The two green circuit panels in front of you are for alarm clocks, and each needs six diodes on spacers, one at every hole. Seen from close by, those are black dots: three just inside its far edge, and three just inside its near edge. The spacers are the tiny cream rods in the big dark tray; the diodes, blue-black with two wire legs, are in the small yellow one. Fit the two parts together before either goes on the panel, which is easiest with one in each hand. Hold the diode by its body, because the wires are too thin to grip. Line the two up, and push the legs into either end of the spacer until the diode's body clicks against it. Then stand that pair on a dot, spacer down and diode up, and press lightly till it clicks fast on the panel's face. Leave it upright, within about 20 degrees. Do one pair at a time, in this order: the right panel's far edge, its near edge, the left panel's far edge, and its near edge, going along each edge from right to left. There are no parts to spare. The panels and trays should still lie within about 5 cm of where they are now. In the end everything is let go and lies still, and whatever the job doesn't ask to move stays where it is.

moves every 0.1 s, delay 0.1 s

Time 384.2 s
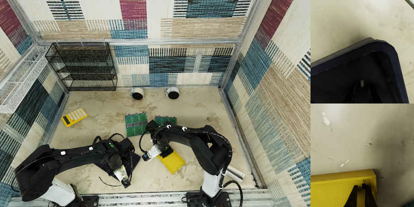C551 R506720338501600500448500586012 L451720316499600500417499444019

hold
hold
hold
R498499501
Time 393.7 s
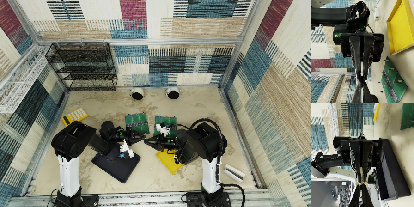C551 R483694344400502509501600499003 L484692349600502495498600498003

R502500508500505500500
R502500507500504500500 L501500498
R502500506499504500500 L501500497
R502501506499503500500 L501500496
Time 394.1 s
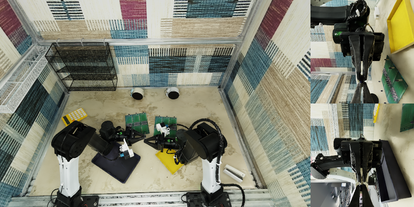C551 R483693344401501511501600499003 L484692350600502496498600498003

R501501505 L500500496
R501501504 L500500495
R501501504 L500500496
R500501498500499500514 L500500495
R499501492500495500509 L500500496
R499501490500494500540 L500500497
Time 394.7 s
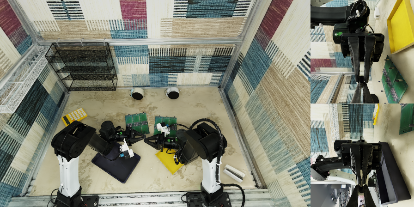C551 R483694347401502516501600499015 L485692347600502492498600498003

R497500484500490500540 L498501504
R497501483500489500526 L498501508500495500500
R497501483500489500505 L498501508500495500500
R497500483500489500500 L499501507500496500500
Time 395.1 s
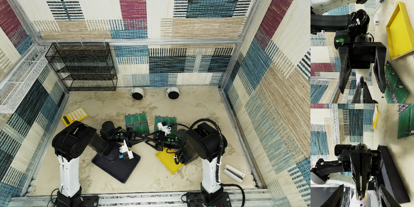C551 R483694347401502517501600499054 L485692346599501490498600499003

R497500482500489500500 L499501506499497500500
R497501483500489500500 L499501505499497500500
R504501480500488500500 L499501504
R513501478500487500500 L499502503
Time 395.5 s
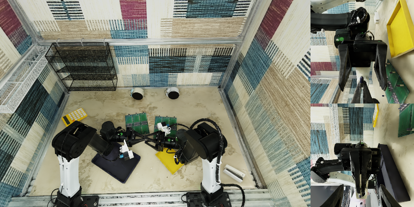C551 R483693345401501513501600499055 L485692347600501492499600499003

R513498482506489496500 L499502502491499501500
R510494485513489493500 L500502501484500501500
R504491486519489489500 L500502500477500502500
R503496489520490487500 L500502499474500502500
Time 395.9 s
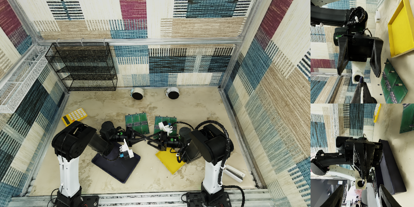C551 R487689344400504508505599512055 L485692348600501493498599490003

R503504492518491485500 L500502499472501502500
R503510492516491484500 L500502499472501502500
R504512491516491483500 L500502499471501502500
R505509490516491483500 L500502499471501502500
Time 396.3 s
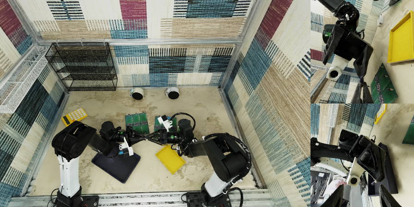C551 R487686345401514506515593534055 L485692348600501493497595468003

R505507491517492484500 L500502499471501502500
R505506492517492484500 L500502499471501502500
R504506493518493484500 L500502499471501502500
R503505493518493484500 L500502499471501502500
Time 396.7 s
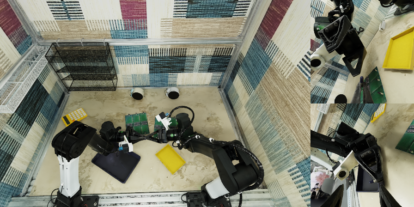C551 R488684345404527505525581554055 L485692348600501493495583445003

R501503493519493484500 L500502499471501502500
R499501493519492485500 L500502499471501502500
R497501493519492485500 L500502499472501502500
R497501494519493485500 L500502499472501502500
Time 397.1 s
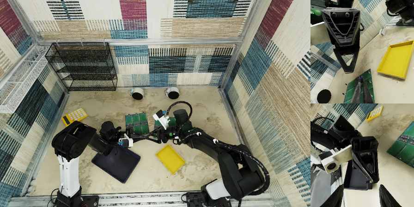C551 R488683347409540509533560573055 L485692349600501493494563423003

R496501495520493485500 L500502499472501502500
R495500496520493485500 L500502499471501502500
R494500498521494486500 L500502499471501502500
R494500498521494486500 L500502499471501502500
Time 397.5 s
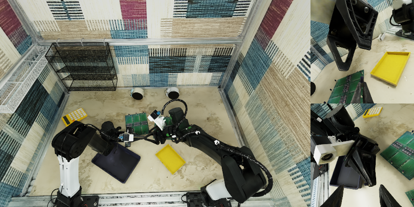C551 R486682347415550514536537586055 L485692349600501492493541409003

R495500499521494486500 L500502499472501502500
R494498500521494486500 L500502499472501502500
R494496501521494486500 L500502499472501502500
R494496501522494486500 L500502499472501502500
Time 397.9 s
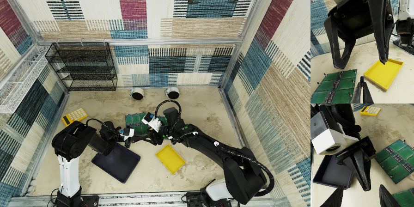C551 R483682348421558522535511593055 L485692349600501492492516402003

R497503501514496489500 L500502499479501501500
R500509501506498492500 L500502499487501501500
R502513500499499495500 L500502499493501501500
R501515499496499496500 L500502499497501500500
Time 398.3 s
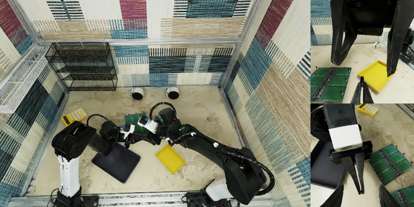C551 R483682350426561528533496594055 L485692349600501492492501400003

R500514497495498497500 L500502499
R499514497494498497495
R500514497494499497495 L500502499
R500514498494499497492 L500502499
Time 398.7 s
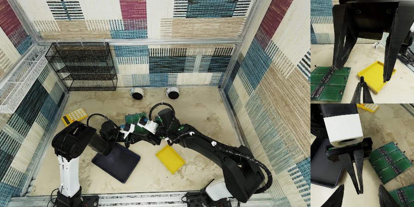C551 R483685350428563527533496594050 L485692349600500492492498400003

R501515498494499497492
R501512498494499498492
R500509497495499499500
R499506496495499499500
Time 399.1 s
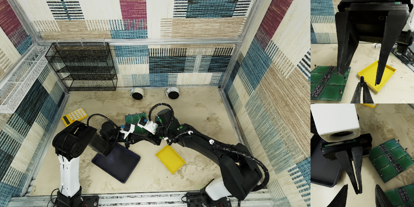C551 R483687351429565527533497594041 L485693349600500492492498400003

R499506496496499499500
R499506496496499499500
R499506495496499500500
R499505496496499500500
R499503496497499500500
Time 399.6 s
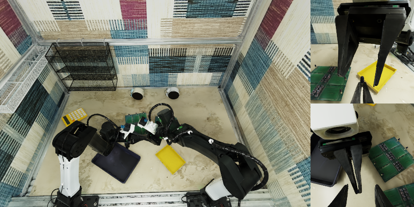C551 R483688351430566526533498594041 L485693349600500492492498400003

R498501496497499500500
R498499497
R498498498
R499499498
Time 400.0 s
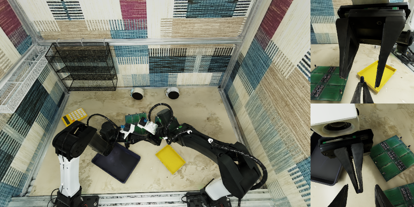C551 R483689350430567525533499594041 L485693349600500492492498400003

hold
hold
hold
hold
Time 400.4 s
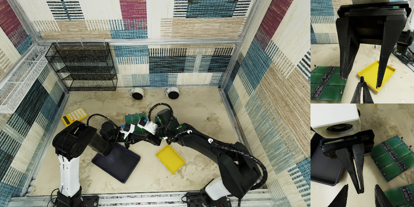C551 R483689350429567524533501595041 L485693349600500492492498400003

R500500499
R500501499499500500500
R500501499499500500495
R500501499499500500495
R500501499500499500492
R500501500500499500492
R500501500500500500492
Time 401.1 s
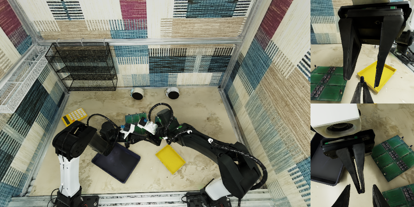C551 R483689349429567523533501595032 L485693349600500492492498400003

R500501500500500500492
R500501500500500500492
R500501500500500500492
R500501500500500500492
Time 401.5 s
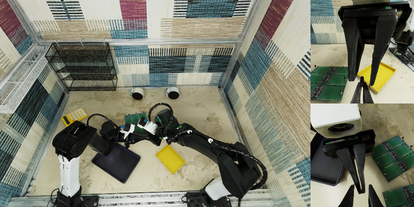C551 R483689349429567523532501595020 L485693349600500492492498400003

R500501500500500500492
R500501500500500500493
R500501500500500500495
R500500500500500500495
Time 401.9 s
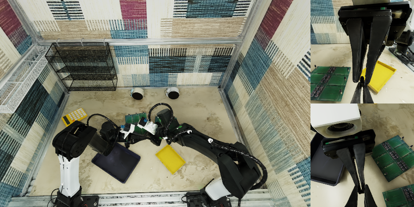C551 R483689349429567523532502595007 L485693349600500492492498400003

R500500500500500500495
hold
hold
hold
R500500500500500500506 L500501500499500500528
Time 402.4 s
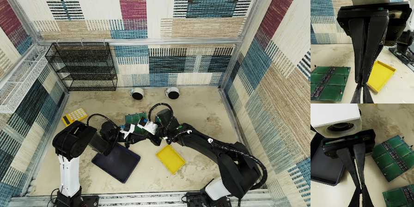C551 R483689349429567523532502595004 L485693349600500492492498400003

L500501500499500500528
R503498500 L498502500500500500517
R505495500500502500500 L496502500
R494500510501504500500 L491501501499495504510
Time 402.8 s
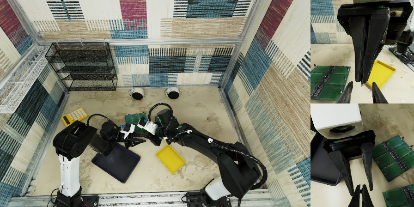C551 R483689349429567523532502595004 L484693349600501492492498400030

R484505520501506501500 L486500501498491507510
R478508527502507501500 L483499499498489510506
R472508532504509502500 L477496500499488510500
R468505534506509503500 L472499500498487512500
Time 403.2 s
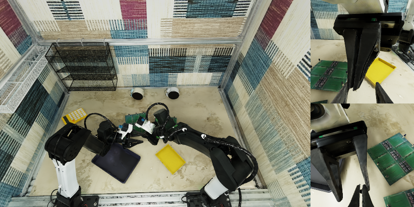C551 R479694353431568523535504594004 L480692350600506499499496400039

R466504538507511503500 L468503497497487513500
R477500534507510503500 L478504493497492510500
R479503535507512502500 L480502487497495509500
R478506536507513502500 L478503482496494510500
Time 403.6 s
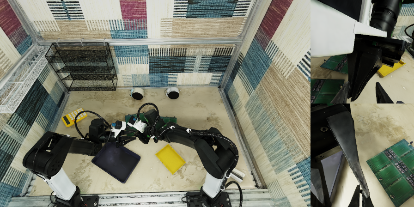C551 R469699359431568526539504592004 L471691352598517514515496401040

R469509536507512503500 L471501482496491511500
R475502528507509503500 L477501486497493509500
R478503518506508503500 L474503487495491511500
R481503513506508503500 L471507484493489513500
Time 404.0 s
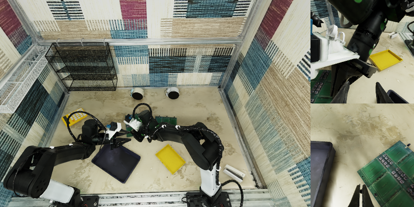C551 R462706365434567532546503589004 L463688349595524521523496403040

R480505512506508504500 L469504484494488512500
R486507510505506502500 L472505483495489512500
R493503511504506501500 L476511484493490512500
R497500511503505501500 L479513485492491511500
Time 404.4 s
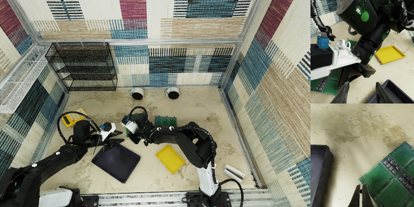C551 R458710365434567535548502588004 L455684346589533532535498406040

R498499510503504501500 L482511487493492510500
R498500509503503501500 L485510489494493508500
R498498509503503501500 L487507491496493508500
R498497508503503501500 L488504492497492509500
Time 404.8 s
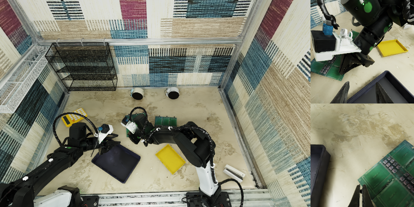C551 R458712365435567535549502587004 L450686344584541536542495409040

R498496508503503501500 L488502493498492509500
R498496508503503501500 L488501494498491509500
R498496508503503501500 L491500496498493508500
R498496507503503500500 L494499498499495506500
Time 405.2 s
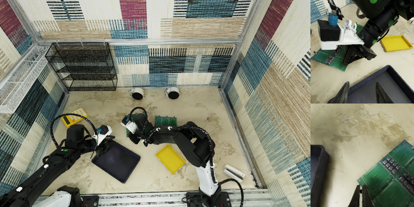C551 R458712366435567537550501587004 L447687342577548542550497413040

R498496506 L497498499500497504500
R498496503 L498497498
R499498501 L500495498
L500494499
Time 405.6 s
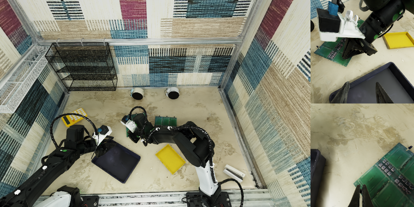C551 R458710368436566539552499586004 L446688342574551543552497414040

L501495499
L500496500
hold
hold
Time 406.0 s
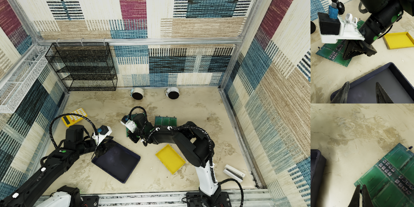C551 R458710368436565539552499586004 L446686342574551544552498415040

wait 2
R501506499499499499500
R501510498498499499500
R501511499
R501511499498499499500
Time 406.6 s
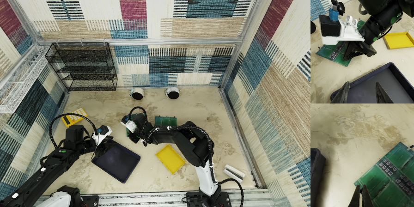C551 R458712367436567539552500586004 L446686342574551544552498415040

R501509499
R500508499498499499500
R501509499
R501511499
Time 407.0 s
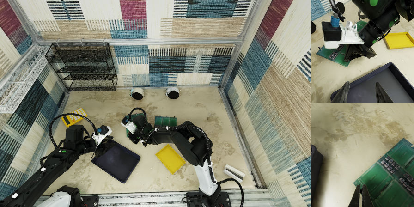C551 R458714367437567538552500586004 L446686342574551544552499415040

R502509498
R502507498
R502506498
R502504499
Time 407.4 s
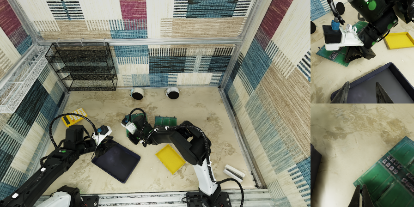C551 R458716367437568538551500586004 L446686342574551544552499415040

R502504499
R502503498
R501503498
R501503497
R501503497
R501503497
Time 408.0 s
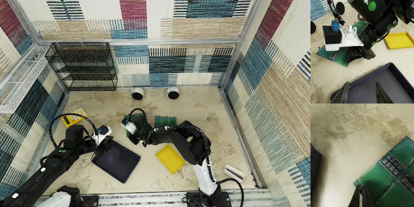C551 R458716367437568537551500586004 L446686342574551544552499415040

R501503497
R501503498
R501503498
R501503498
R502503498
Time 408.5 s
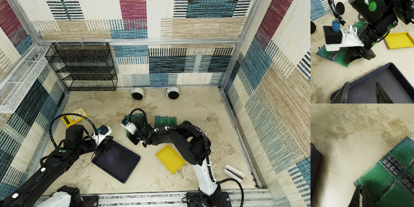C551 R457716367436567537551501586004 L446686342574551544552499415040

R502503498
R502503499
R502503499
R502503499
R502503499
R502503499
R502502499
R502502499
R501502499
R501502499
R501502499
R502502499
R501502499
R501502499
R501502499
R501502499
R501502499
R501502499
R501502499
R502502500
R501502500
R501502500
R501502499
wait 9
R500499501500500500515
R500497501500500501515
R498492503502500502510
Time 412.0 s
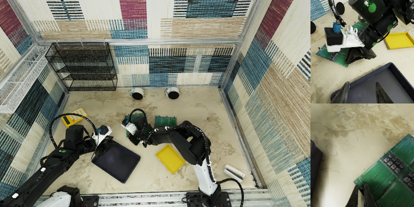C551 R459719365438571534550502586018 L446686342574551544552499414040

R493480507505500506500
R492470509507500507500
R491459509508500509500
R490450510510500510500
R489442511511500512500
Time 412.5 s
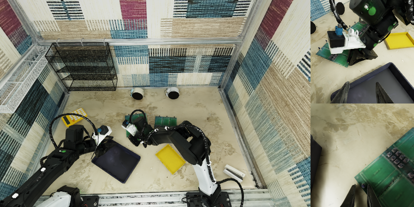C551 R460719364439572533550503586018 L446686342574551544552499414040

R491430510510502510522
R493421509507504507522
R492428511507504507512
R500436506507504506500
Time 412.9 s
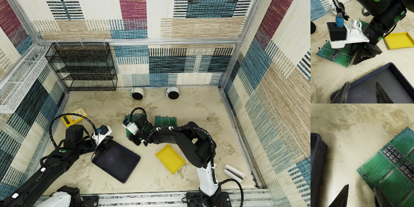C551 R462710364442574534552502585040 L446686342574551544552499414040

R512450495505504505500
R520458489504504503500
R523462486504505503500
R523464488504505503500
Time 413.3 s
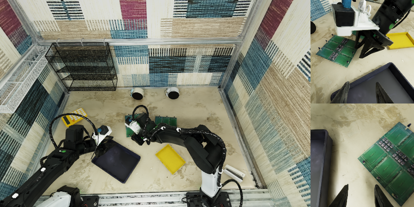C551 R470706357447579532554503584040 L446686342574551544552499414040

R522467489504506503500
R523468489504506503500
R524469489504506503500
R522469490504505504500
